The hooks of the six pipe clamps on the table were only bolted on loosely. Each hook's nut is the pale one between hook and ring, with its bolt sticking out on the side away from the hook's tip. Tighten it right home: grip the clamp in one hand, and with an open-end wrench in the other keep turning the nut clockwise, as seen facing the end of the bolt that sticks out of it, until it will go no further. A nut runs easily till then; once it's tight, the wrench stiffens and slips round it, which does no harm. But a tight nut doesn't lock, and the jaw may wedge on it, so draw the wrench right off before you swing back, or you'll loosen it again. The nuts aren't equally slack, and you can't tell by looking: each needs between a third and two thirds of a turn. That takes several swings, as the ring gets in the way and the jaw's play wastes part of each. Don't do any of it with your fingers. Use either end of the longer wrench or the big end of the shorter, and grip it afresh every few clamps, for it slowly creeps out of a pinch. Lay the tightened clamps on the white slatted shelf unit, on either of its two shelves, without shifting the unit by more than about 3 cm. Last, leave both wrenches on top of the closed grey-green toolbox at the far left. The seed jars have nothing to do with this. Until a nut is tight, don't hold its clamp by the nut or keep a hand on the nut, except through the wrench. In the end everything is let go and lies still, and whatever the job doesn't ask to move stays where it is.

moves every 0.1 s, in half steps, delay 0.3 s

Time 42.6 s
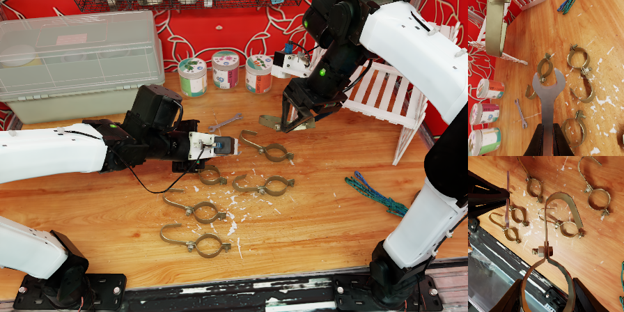C549 R531622374463593495576534556051 L495641377568556547500564423010

L542452526519490469490
L532450523516492473490
L524448524514490475490
L522450524512490477490
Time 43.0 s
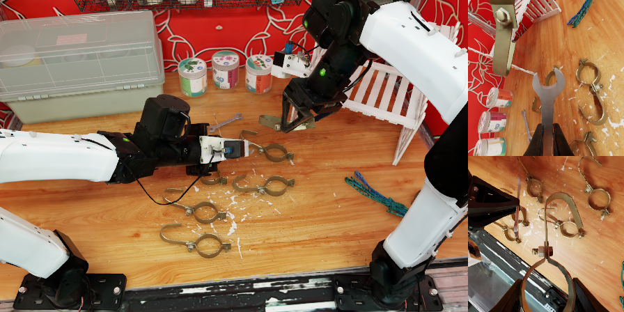C549 R531622374463593495576534556051 L502642378573547550505568427010

L522458522510492479490
L522464520508492481490
L518460520510492481490
L519456518510492481490
